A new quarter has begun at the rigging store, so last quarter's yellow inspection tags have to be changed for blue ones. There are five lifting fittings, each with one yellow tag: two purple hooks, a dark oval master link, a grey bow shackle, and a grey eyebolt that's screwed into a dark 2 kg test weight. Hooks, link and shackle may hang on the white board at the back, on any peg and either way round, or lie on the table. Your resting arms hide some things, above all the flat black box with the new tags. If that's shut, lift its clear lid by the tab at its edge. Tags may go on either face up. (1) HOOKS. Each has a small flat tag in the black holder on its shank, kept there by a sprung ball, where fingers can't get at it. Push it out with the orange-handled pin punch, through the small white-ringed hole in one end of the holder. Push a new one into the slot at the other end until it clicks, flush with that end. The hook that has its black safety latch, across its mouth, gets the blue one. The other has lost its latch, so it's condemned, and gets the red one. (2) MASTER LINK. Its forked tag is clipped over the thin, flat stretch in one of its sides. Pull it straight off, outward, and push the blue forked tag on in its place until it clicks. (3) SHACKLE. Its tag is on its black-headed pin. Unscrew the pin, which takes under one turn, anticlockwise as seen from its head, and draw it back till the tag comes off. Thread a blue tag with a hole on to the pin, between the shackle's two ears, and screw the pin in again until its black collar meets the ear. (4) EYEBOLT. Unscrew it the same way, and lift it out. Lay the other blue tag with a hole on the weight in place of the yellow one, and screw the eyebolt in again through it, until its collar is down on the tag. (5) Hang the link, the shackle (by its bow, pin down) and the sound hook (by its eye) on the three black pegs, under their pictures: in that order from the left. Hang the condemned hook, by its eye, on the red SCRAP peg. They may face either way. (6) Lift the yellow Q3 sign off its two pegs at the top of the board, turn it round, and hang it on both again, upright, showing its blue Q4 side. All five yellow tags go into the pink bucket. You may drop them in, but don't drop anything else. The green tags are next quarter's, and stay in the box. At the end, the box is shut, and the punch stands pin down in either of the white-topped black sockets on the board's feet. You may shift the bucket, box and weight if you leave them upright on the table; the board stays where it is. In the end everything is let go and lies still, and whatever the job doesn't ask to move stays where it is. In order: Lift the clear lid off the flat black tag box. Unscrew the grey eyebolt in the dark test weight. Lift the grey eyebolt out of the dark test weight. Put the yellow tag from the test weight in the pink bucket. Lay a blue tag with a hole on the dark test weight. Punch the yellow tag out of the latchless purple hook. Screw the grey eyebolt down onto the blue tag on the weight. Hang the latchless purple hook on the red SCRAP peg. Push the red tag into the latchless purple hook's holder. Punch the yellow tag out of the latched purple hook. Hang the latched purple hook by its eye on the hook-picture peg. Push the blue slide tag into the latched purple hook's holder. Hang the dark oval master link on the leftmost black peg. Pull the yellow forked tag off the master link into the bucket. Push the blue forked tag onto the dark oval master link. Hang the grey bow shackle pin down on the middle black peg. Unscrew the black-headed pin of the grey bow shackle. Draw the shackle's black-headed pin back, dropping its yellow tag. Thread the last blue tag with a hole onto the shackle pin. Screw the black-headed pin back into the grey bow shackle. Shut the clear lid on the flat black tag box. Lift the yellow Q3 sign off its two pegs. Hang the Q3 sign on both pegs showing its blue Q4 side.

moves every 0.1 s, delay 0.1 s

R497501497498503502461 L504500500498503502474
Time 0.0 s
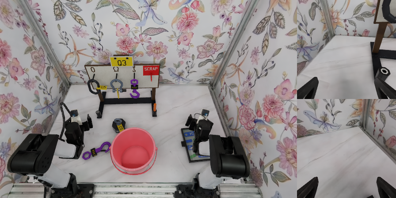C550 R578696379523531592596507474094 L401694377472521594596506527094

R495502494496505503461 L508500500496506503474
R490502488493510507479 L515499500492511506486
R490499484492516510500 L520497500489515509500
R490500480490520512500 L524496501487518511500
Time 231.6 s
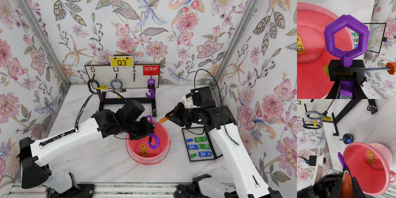C550 R523644345438567540565573478017 L507659332564574520573433513020

R504491501504500499490 L495504500499499503490
R504492501504501499490 L494504500499499503490
R504492501504501499490 L495505500499499503490
R502494500504501498490 L495505500499499503490
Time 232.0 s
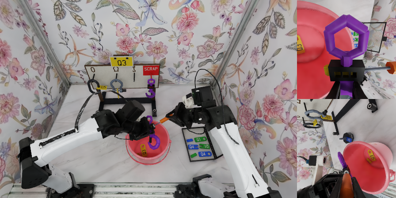C550 R523644345437567540565573478017 L507659332564574520573433513020

R500495500504500498490 L495505500499499503490
R498497500504501498490 L495505500499499503490
R498498500504501498490 L496505501
R500498501504502499490 L497504501
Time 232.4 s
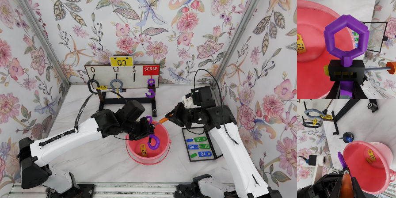C550 R522644345438568539566572479017 L506660331563575519574434514020

R501497501503502500490 L498503502
R502495502503502500490 L499501503
R502495502503502500490 L500501502
R502495502503502500490 L500501502
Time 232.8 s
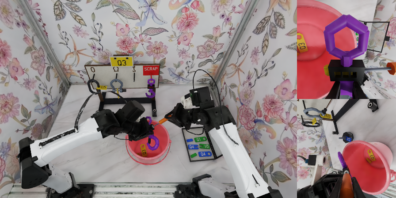C550 R522645345438568539566572479017 L506660331562576519575435514020

R502495502503502500490 L499501502
R502495501503502500490 L499501502
R502496501503502500490
R501496501
R500498501
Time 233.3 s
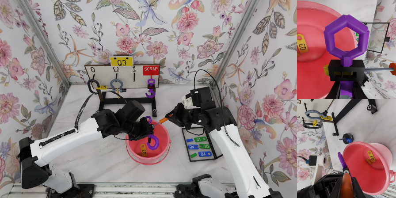C550 R523644345439567542566573479017 L506660332562576520575435514020

hold
hold
hold
hold
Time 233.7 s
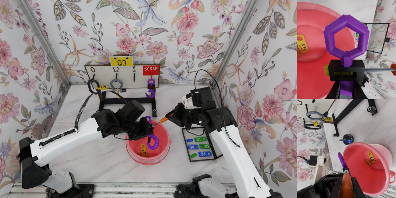C550 R523643345439567543566573480017 L505660332562576520575435514020

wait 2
R498501500
R496502500
R494504499 L501501499
R493505498 L502501498
R494504498 L502500498
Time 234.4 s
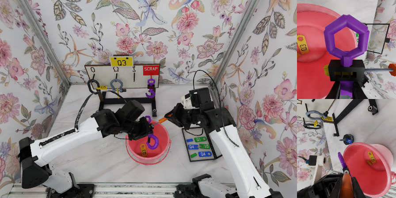C550 R521645345439567543566573480017 L505660332561576520575436515020

R494504498 L502500498
R493505499 L502498499
R493505499 L503498499
R493505499 L503498499
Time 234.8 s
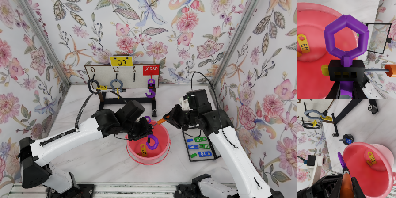C550 R520646345440567543566572480017 L505661332561577520576436515020

R493505499 L503498499
R493505499 L503498499
R494503499 L502499499
R495503499
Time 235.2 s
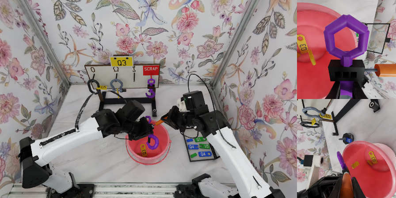C550 R517648344439567542566572480017 L505660332562576520575435515020

R497501499
R498500499
hold
hold
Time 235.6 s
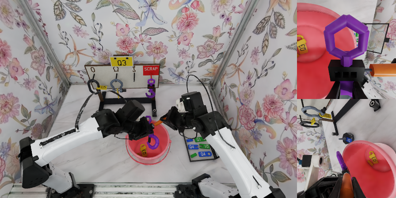C550 R517649344439567543566572480017 L506660332562576520575435514020

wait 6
R503497500
R507494502
R513489503
R518484503
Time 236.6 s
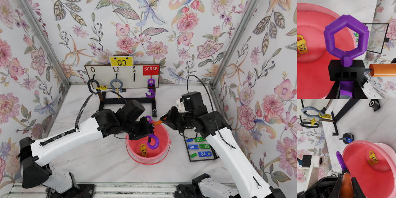C550 R518648344439567542565573479017 L506660332563575520574435514020

R522479503 L498502499
R522479504501497499490 L498502499
R522481511500498496490 L498502499
R521484517499498494490 L498502498
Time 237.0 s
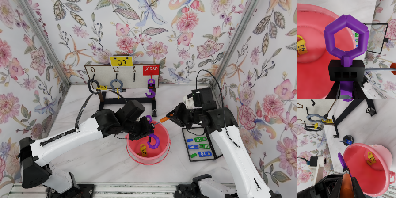C550 R526642346440567544565573477017 L506660332562575521574435514020

R513495528497500490490 L498502498
R505507533495501488490 L498502498
R501514532495502487490 L498501498
R499517534496503485490 L499501498
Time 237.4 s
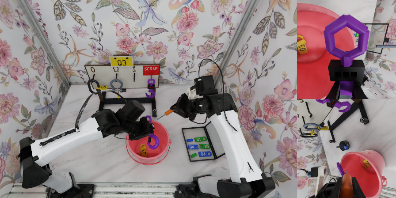C550 R528643356449575541571564472017 L506660332562576520575435514020

R499516537498505484490
R500514539499506484490
R500518540499507484490
R499520541499508483490
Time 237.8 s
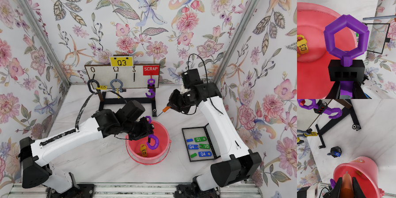C550 R527650367462584539580551468017 L505660332562576520575436514020

R498519539500507484490
R496520539501507483490
R497521539502508482490
R496519538503508483490
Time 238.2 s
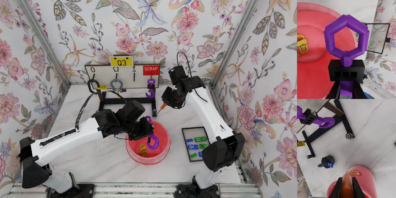C550 R524658377479590538586536464017 L505660332562576520575436514020

R494522538503508483490
R494523538504508482490
R494521535505507483490
R492523534505507482490
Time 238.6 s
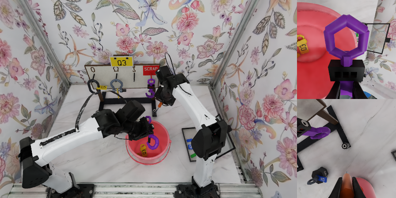C550 R520666386496592539590521461017 L505660332562576520575436514020

R491523533506507482490
R491522532507506483490
R497515522505505488490
R500512519505505490490
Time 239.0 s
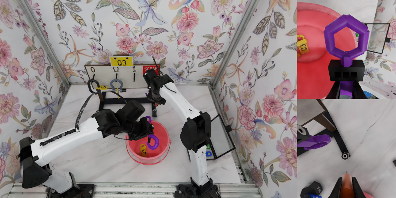C550 R515675393511590541591507459017 L505660332562576520575436514020

R499508518506505491490
R497509519506504491490
R495512516505503491490
R496512514504503492490
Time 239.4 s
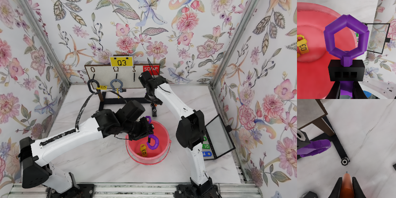C550 R514678396519588544591502458017 L505660332562576520575436514020

R498509514504503494490
R499505513504503495490
R500506512504503496490
R500507510504503496490
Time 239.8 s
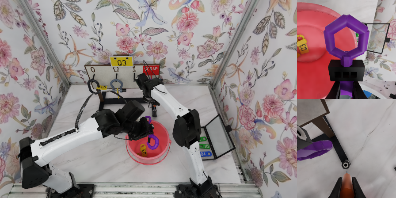C550 R513680398523586546590499457017 L505660332562576520575435514020

R499510509503502496490
R500510508502502497490
R501511507501502497490
R503511506500502497490
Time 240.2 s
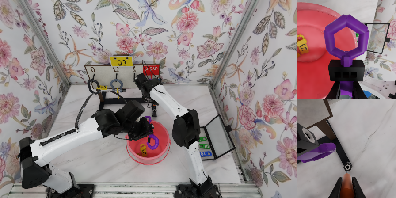C550 R512680399523584548590500457017 L505660332562576520575435514020

R503511505500502497490
R503511504500502497490
R503511504500502497490
R503510503499502497490
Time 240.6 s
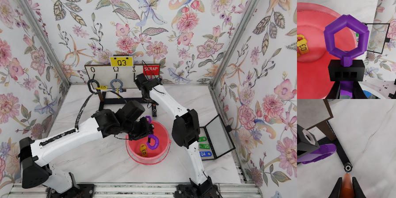C550 R512681400525584548590499456017 L505660332562576520575435514020

R502506502
R502501501
R501496501
R501496500
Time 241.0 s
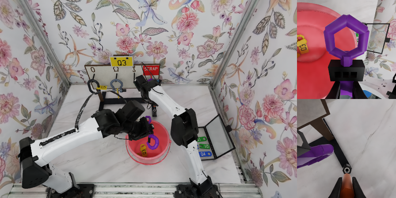C550 R513683400527584547589497455017 L505660332562576520575435514020

R501496500
R501497500
R500497500
hold
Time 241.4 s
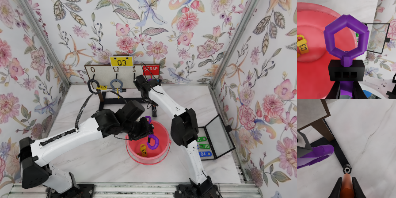C550 R513682400527584548589497455017 L505660332562576520575435514020

hold
R501502499
R502501500
R503499501
